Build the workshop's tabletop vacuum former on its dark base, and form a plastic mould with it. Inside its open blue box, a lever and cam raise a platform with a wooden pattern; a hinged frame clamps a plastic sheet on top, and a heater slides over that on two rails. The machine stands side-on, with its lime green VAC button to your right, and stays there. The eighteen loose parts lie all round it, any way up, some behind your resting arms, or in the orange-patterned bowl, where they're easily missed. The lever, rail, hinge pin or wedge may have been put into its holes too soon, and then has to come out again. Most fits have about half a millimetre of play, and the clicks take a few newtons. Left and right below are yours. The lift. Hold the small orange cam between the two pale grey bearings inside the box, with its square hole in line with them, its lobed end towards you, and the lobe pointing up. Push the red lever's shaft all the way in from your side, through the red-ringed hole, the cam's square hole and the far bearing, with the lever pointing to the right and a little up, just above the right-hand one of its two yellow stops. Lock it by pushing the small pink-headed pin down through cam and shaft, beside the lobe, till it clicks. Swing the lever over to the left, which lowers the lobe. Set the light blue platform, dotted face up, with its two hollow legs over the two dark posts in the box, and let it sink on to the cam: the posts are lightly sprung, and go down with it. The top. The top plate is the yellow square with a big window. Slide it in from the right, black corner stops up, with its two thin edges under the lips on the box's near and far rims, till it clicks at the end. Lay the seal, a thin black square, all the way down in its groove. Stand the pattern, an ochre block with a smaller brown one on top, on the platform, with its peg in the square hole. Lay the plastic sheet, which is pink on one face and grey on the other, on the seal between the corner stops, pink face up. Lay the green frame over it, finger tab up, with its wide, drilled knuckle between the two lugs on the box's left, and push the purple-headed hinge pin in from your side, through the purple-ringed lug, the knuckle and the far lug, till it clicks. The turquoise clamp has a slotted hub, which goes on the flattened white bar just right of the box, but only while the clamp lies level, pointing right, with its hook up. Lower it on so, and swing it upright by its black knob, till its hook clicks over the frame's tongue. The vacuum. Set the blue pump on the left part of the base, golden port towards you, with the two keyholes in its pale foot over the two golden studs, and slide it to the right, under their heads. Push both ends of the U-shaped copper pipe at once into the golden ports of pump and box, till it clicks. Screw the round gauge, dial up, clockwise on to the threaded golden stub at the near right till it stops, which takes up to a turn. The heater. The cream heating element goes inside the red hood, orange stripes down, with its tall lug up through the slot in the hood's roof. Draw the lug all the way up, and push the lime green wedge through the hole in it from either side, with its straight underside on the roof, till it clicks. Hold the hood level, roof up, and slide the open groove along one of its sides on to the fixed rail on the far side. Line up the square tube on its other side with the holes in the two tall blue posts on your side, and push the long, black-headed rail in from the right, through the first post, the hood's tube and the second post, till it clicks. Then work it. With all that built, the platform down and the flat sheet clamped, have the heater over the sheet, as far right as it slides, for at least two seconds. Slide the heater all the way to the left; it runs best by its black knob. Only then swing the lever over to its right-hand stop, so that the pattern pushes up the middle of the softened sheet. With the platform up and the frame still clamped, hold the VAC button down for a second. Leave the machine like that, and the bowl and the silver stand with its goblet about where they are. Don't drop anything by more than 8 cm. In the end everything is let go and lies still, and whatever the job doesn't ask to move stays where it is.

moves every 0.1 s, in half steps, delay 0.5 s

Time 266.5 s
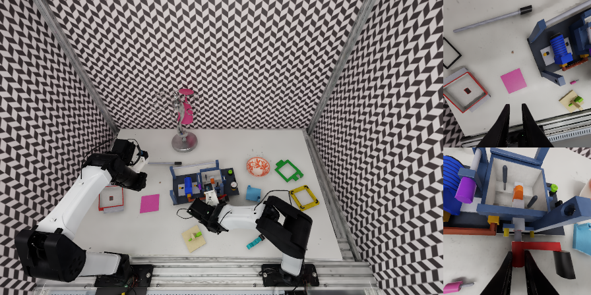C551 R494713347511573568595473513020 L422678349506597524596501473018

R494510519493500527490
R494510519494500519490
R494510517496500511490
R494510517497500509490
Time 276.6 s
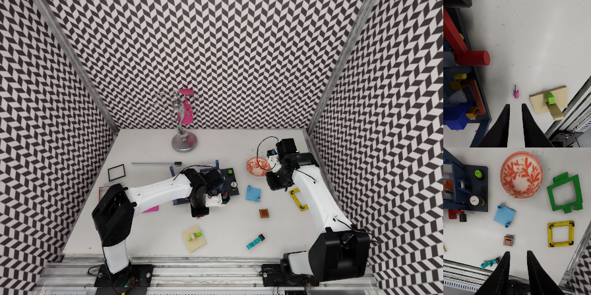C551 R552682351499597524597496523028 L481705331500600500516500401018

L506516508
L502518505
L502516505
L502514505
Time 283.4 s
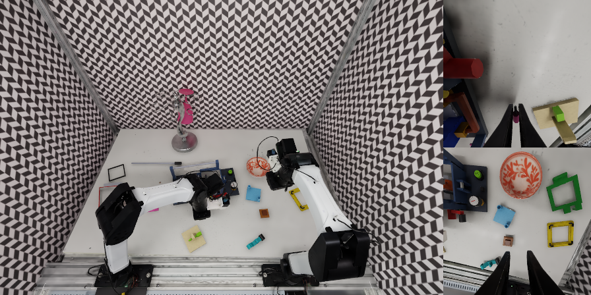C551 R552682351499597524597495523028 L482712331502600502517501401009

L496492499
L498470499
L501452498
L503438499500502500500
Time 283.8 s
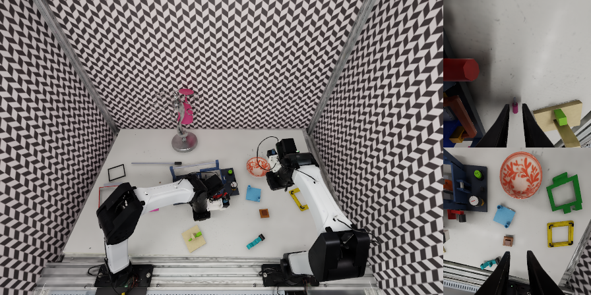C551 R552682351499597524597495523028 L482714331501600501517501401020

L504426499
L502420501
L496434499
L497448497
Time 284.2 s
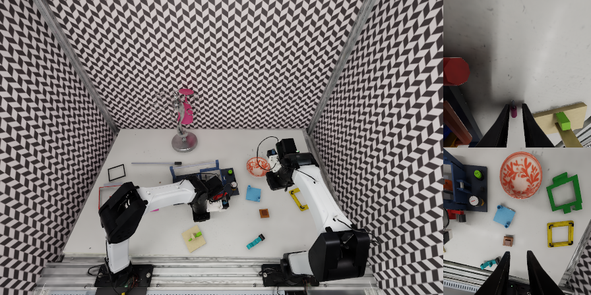C551 R552682351499597524597495523028 L481716330499600499517500401020

L497464497
L499468497
L502468501
L504470501504500495500
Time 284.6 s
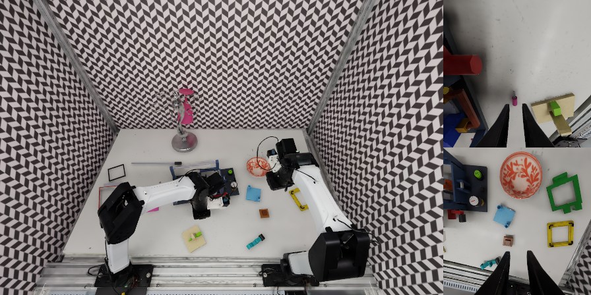C551 R552682351499597524597495523028 L482709331498600499517499401020

L503472503504500495500
L504480501
L502490501
hold
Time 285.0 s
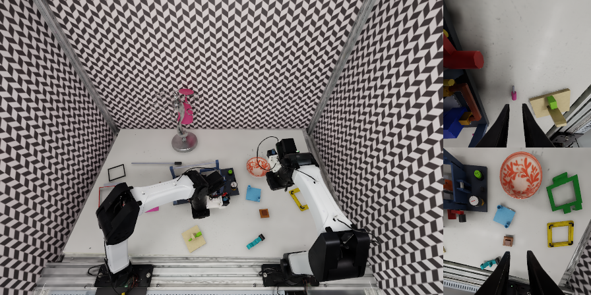C551 R552682351499597524597495523028 L481708330497600498517499401020

hold
hold
hold
hold
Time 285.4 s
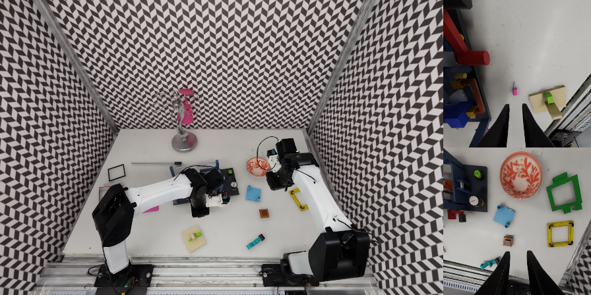C551 R552682351499597524597495523028 L481704331500600500517500401020

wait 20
L504506501
L508508503
L511510506
L512512508
L512520508
L510526508
L507532504
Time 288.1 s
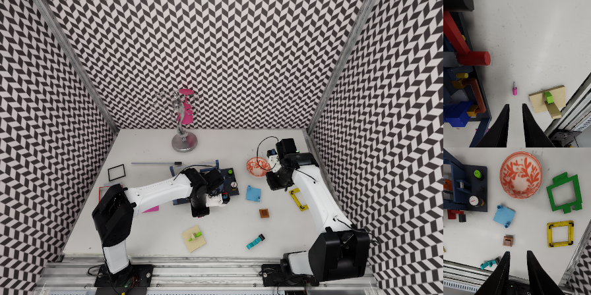C551 R552682351499597524597495523028 L482704331500600500516500401020

L503540503
L498536499
L496536499
L496532501500498500500
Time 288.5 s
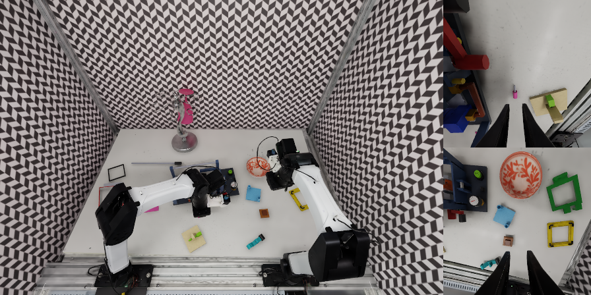C551 R552682351499597524597495523028 L483706331499600500516500401020

L494532500
L493528502
L495524502
L495526502
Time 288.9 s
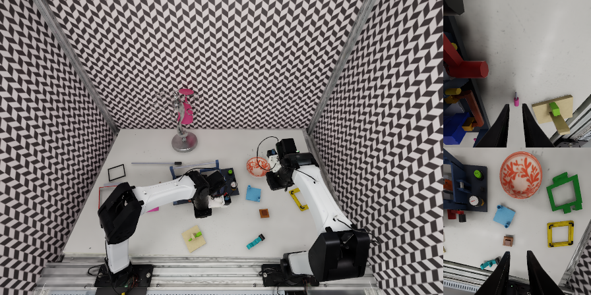C551 R552682351499597524597495523028 L484709332500600501516501401020

L494530500
L492532499
L492526499
L492520499
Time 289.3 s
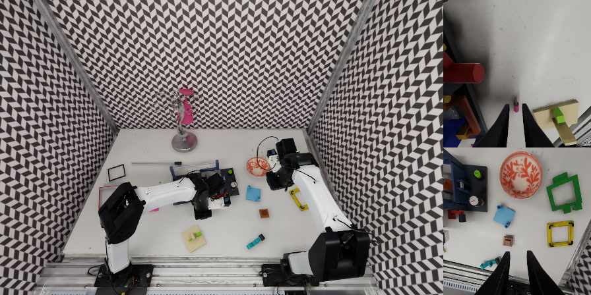C551 R552682351499597524597495523028 L484712332501600501516501401020

L492514499
L492514499
L490512499
L494508500
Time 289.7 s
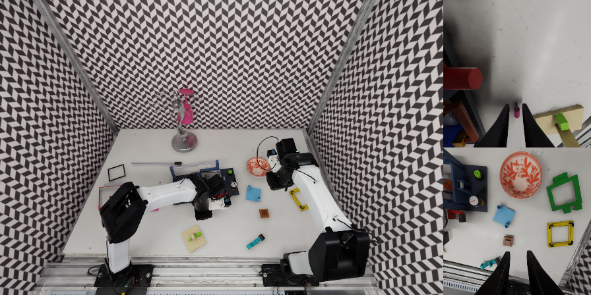C551 R552682351499597524597495523028 L484714332502600502516501401020

L496502501
hold
hold
L500500500500500500493
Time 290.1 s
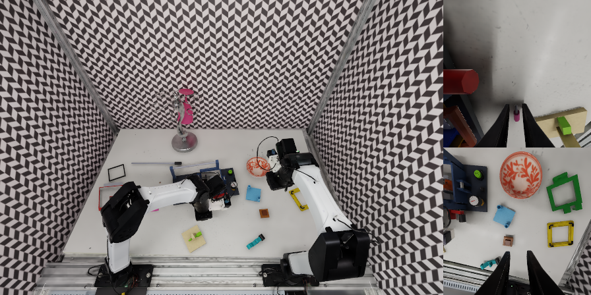C551 R552682351499597524597495523028 L484716332501600501516501401020

L500500500500500500493
L500500500500500500495
hold
hold
hold
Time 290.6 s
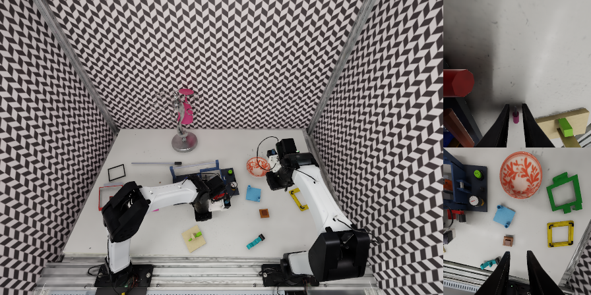C551 R552682351499597524597495523028 L483717332500600501516501401019

hold
hold
hold
L500500500499500502495
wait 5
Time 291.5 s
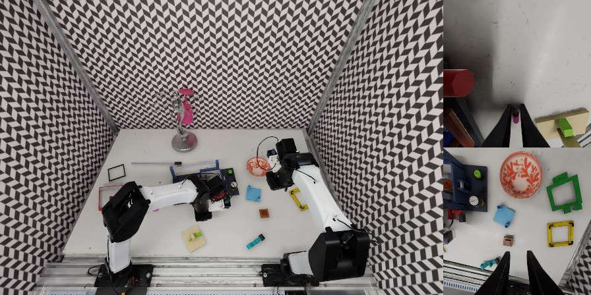C551 R552682351499597524597495523028 L483717332500600501516501401012

hold
L500498500500500500494
L500498500500500500494
hold
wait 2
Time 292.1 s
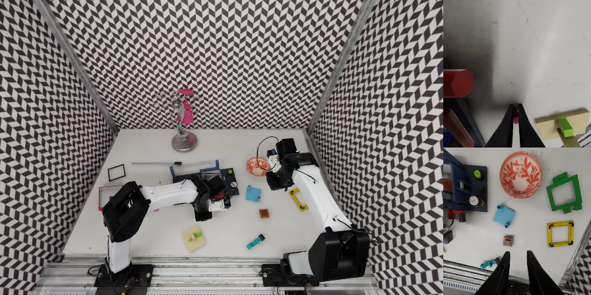C551 R552682351499597524597495523028 L483717332500600500516500401007

L498480499
L498462499
L501446498
L505434498
L503444497
L501456498
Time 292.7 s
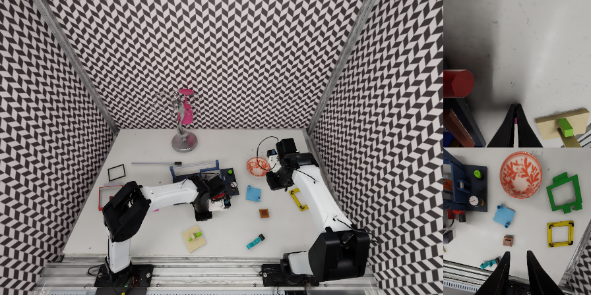C551 R552682351499597524597495523028 L483717332500600500516500401003

L500466500504500495498
L504472501504500495498
L505472504504500493498
L507472504505500491498
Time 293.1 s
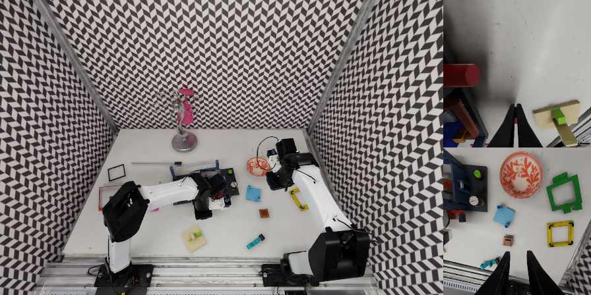C551 R552682351499597524597495523028 L483713332498600499516499401003

L507474504505500491498
L505482504504500495498
L504494501
hold
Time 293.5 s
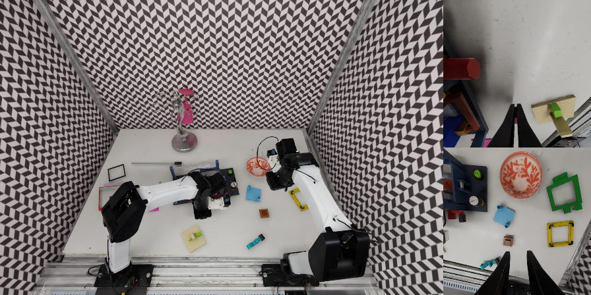C551 R552682351499597524597495523028 L482711331496600498516498401003

L501504498
L500504500
L500504500
L501504498
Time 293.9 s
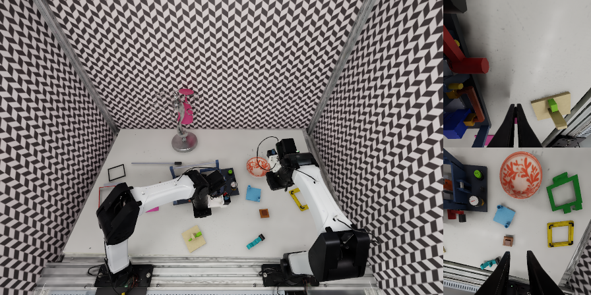C551 R552682351499597524597495523028 L483707332500600501516501401003

L501504498
L500504500
L500504500
L500504500
L501506498
L500506500
L497496501493484496498
L495488502487470489498
L495478502482458485498
L494470504479452482498
R479502506505490491500 L497464501479450480498
R459504515512480483500 L501460498477450480498
R440502522520470479500 L503458497478450478498
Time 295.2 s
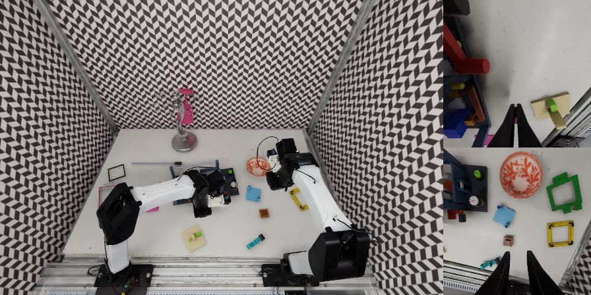C551 R552682351499597524597495523028 L483707332501600500518499402003

R438500527527470477500 L504454499478448478498
R437494529531472477500 L504456499478448478498
R433490528535472478500 L504458499476450477498
R430482527538474481500 L504460499476450479498
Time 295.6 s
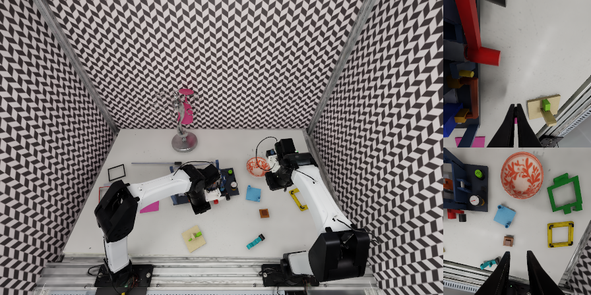C551 R550682351500597525596493527028 L482706333507599491539489409003

R426478523541474485500 L503464499476450479498
R454476522534484488500 L503470497482464483498
R452470517535486491500 L501472496482466483498
R445464513537484491500 L499474496481466483498
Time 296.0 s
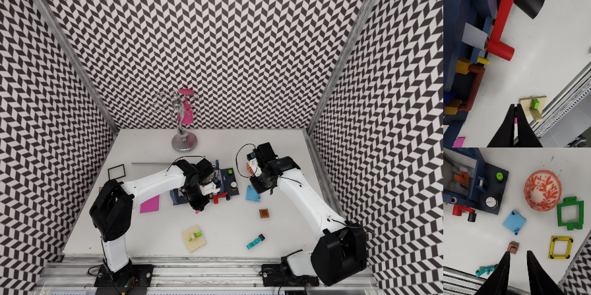C551 R537684352503594534588481544028 L481702334518597483559476423003

R451468508534484495500 L499478497482470485498
R442464501535484497500 L498476499482468485498
R441460501537484498500 L502472501481466483498
R443458500534486499500 L501474498482470483498
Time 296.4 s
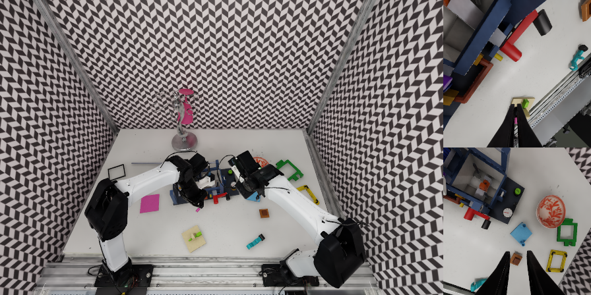C551 R524684352504589546578469554028 L481699336529593479572464441003

R439456494535484503500 L500472500482470483498
R440454490537486504500 L502472501481468483498
R441456486537486504500 L502472501482470483498
R439452481536486506500 L499472502481470483498
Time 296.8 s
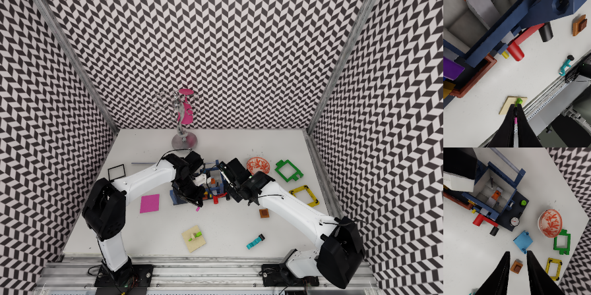C551 R515683350501582557571459558028 L480697336536590475579456456003

R440448477537486509500 L499470502481470483498
R441446475537488510500 L499470502481470483498
R443444468535488514500 L499468502481470483498
R445442464535488516500 L499466502481470483498
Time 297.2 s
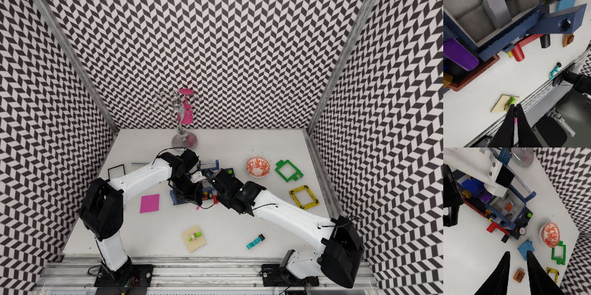C551 R503681346494575566563451561028 L480695337544586473582449473003

R446442460534488518500 L499466504481470481498
R445440458533488520500 L498464506477468480498
R447442458533490522500 L496462505476468479498
R460448469527494520500 L499464504479474482498
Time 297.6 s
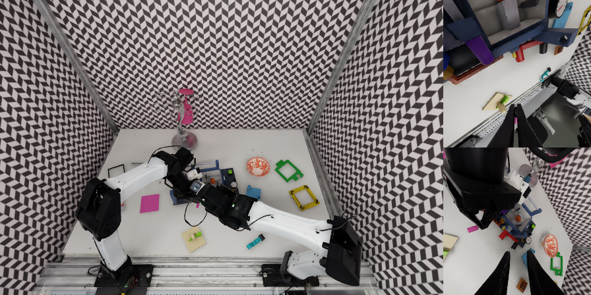C551 R492678339485566574556444561028 L479693339552581472582444490003

R472464507521502518500 L497458503475472481498
R483476538516506514500 L497456503474470478498
R488484542511508510500 L495460502479474480498
R493488533508506507500 L495458502477474480498
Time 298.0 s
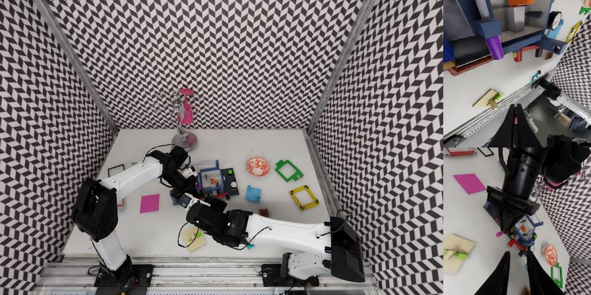C551 R482674330473556579551439561028 L478690340560575472579440509003

R494486517506504506500 L495456502477476480498
R496482511506502506500 L495458502477476481498
R498484512506502506500 L493462502481480483498
R499484510506504506500 L496464499482482483498
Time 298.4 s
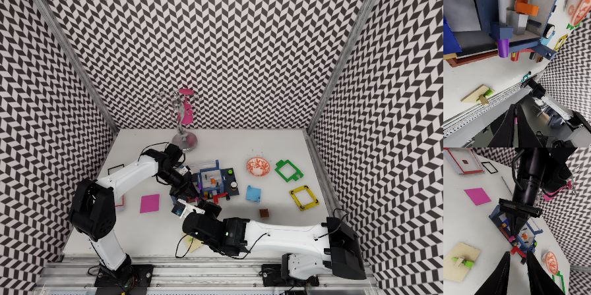C551 R477671328468548581552437558028 L476687342568568473573437528003

R499488508504504506500 L496466499484484484498
R502490507 L494466498484484484498
R502492505 L494466500484486484498
R503496503 L494470498490490486498
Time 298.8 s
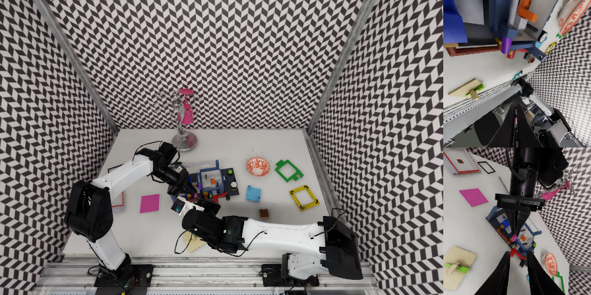C551 R476671330468547582553437557028 L475683344575561474565438543003

R502496501 L498476495494494487498
R502498501 L499480491497496490498
L499482491499498491498
L498484493501498492498
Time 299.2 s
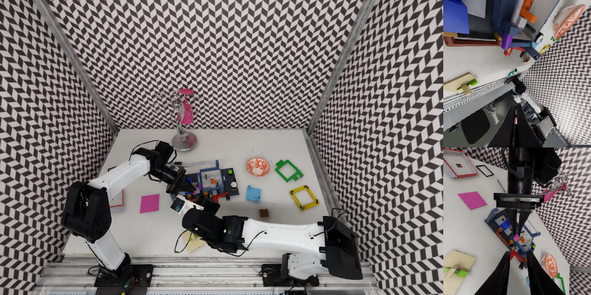C551 R476670331468545583555437555028 L474680345579556476559439553003

L498484493501498492498
L498486495503498492498
L499490497
hold
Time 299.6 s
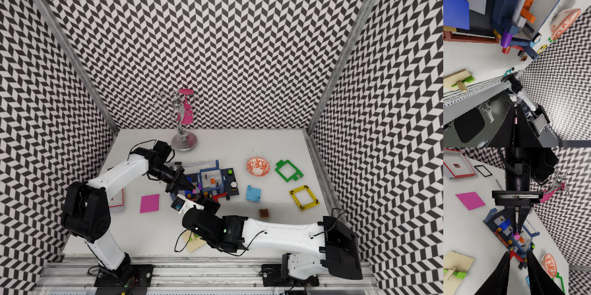C551 R476670331468544584556437554028 L474679345581553476556440558003

hold
hold
hold
hold
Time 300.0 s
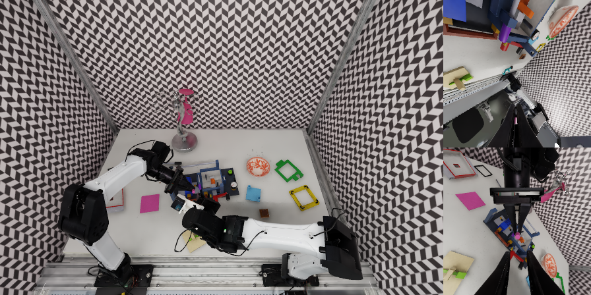C551 R476670331468544584556437554028 L474677344583551477554439558003

R496502507
R493506514
R489510520
R480514521
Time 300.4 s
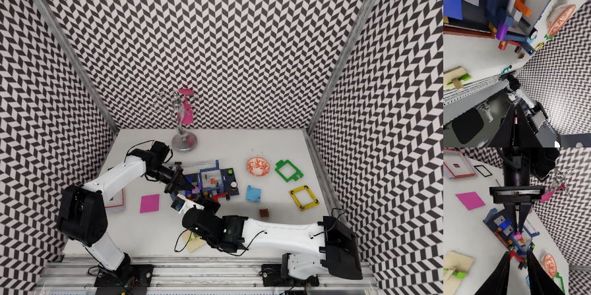C551 R476670331468544584556437554028 L474677344584550477553437558003

R475518519
R473520516499494497500
R475514512499494497500
R477510511500494500500
R478508509499494502500
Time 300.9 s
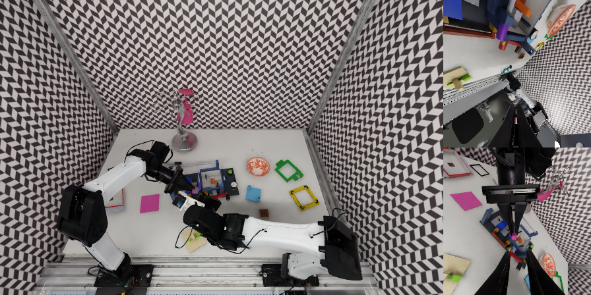C551 R477669334470543585557437553028 L474677344584550477553437558003

R477508511499494502500
R475512511
R478512507
R480510502
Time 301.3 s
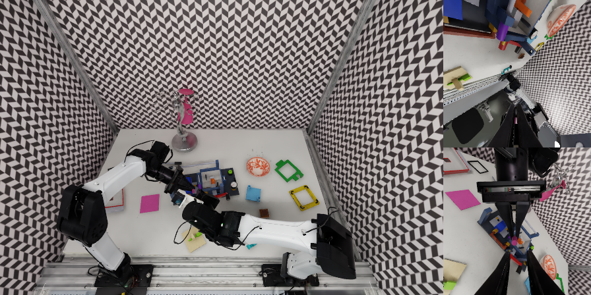C551 R476672336471544585556436553028 L474677344584550477553437558003

R481504500
R484504499
R484504499
R484504499
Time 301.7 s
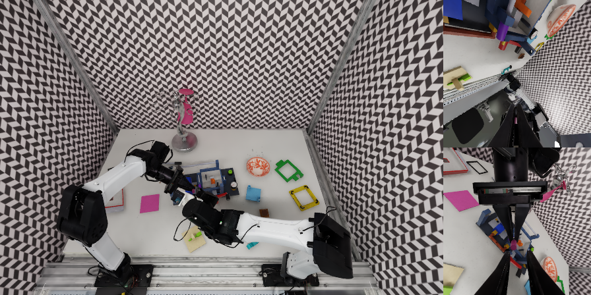C551 R475673338470544585556436553028 L474677344584550477553437558003

R485504499
R489498501
R492494499
R496492501
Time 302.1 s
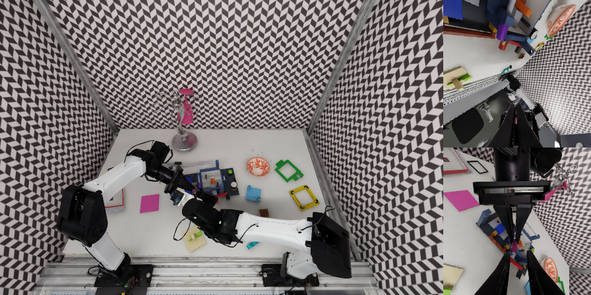C551 R474673339470544585555436553028 L474677344584550477553437558003

R498496499
hold
hold
R499500504
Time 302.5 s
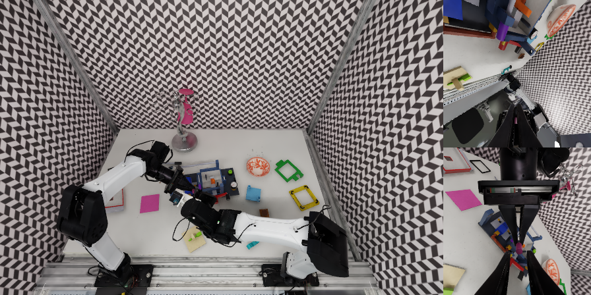C551 R473674338469545584554436555028 L474677344584550477553437558003

R496502505
R494504506
R493508508
R497506508
R500502506
R501500504
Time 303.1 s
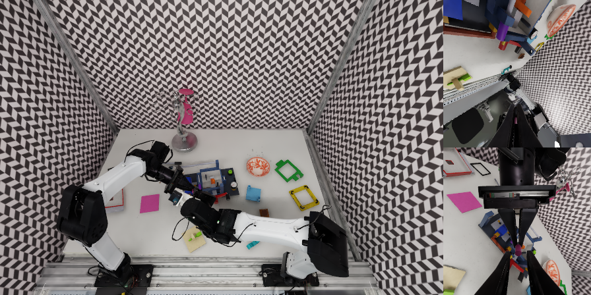C551 R472673339468544584555437555028 L474677344584550477553437558003

hold
hold
R501500503500500500491
R499500502500500500491
